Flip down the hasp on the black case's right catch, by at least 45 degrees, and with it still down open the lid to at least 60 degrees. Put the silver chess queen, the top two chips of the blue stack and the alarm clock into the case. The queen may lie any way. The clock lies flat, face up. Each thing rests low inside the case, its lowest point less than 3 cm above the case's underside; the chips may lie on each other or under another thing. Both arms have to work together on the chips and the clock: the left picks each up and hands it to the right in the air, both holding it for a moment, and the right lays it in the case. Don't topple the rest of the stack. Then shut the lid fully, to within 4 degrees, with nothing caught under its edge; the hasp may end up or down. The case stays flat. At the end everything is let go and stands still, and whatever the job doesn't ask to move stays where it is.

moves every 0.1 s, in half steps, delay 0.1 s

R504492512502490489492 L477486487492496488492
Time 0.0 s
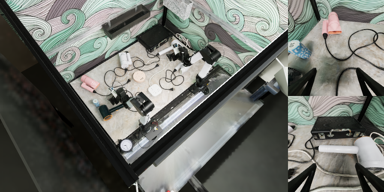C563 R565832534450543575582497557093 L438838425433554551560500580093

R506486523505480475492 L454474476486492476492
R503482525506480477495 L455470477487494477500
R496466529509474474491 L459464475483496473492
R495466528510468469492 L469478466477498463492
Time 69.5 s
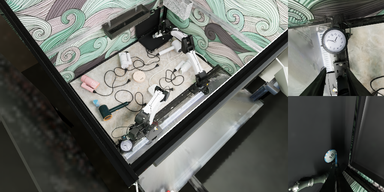C563 R539843604459572556458431559003 L486824334473595484447500585045

L503530493
L503528493
L503520493
L503514493
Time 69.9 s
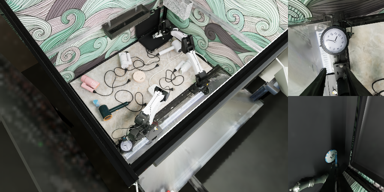C563 R539843604460573555458431559003 L486826333474595484447500585045

R498496501 L504512495
R498494501 L504512495
R498494501 L503512498
R498494501 L503512498
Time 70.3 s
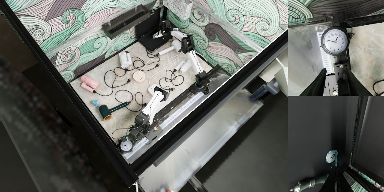C563 R540843603460573555458432559003 L486827333473595483447500585045

R498494501 L503510498
R498494501 L503504498
R498494501
R498494501
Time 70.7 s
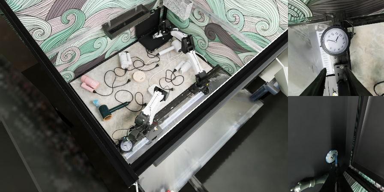C563 R540843603460573555458432559003 L486828333473595483446500584045

R498494501
R498494501
R498494501
R498494501503500501518 L501520497500500500490
R498494501503500501518 L497540495500500500490
R498496501503500501513 L494554492500502500486
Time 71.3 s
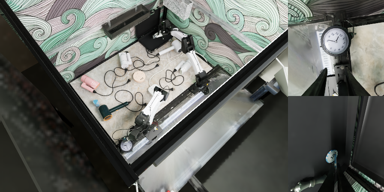C563 R540843603460573555458432559019 L487831333474595484446500584036

R498496501 L489552488498504501490
R498496501 L488544486495502503495
R500496500 L488540486
R504464495 L490532490
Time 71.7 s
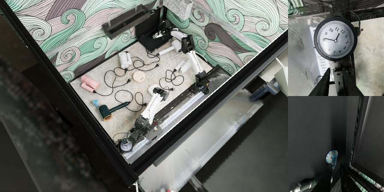C563 R539844603460573555458431559019 L487840333475596485447499585027

R509434489 L492524488
R514404485 L493520490
R511418488 L494514492
R513428477500498500500 L494516495
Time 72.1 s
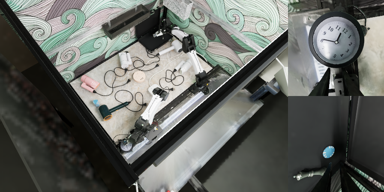C563 R540832602458570558459429557019 L486844332474595483447500585027

R516446463496496498500 L495520496
R517460454493494497500 L496524498
R512464436496488501516 L496516498
R505466423499482506516 L495506496
